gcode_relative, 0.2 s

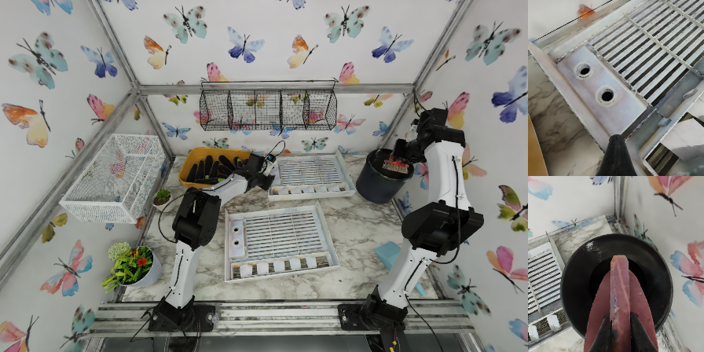R 489 -487 260, 53 -24 -81, -38 -92 3, 17. L 528 18 71, 56 -44 -71, -62 -79 0, 0. Camera -53 42 802, 63 0 -77, -1 -100 0

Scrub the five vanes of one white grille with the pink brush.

T1 G91 G1 X7.2 Y-2.5 Z-28.9 A1.2 B3.1 C-0.2 S0.0
T2 G91 G1 X-0.6 Y-0.6 Z0.2
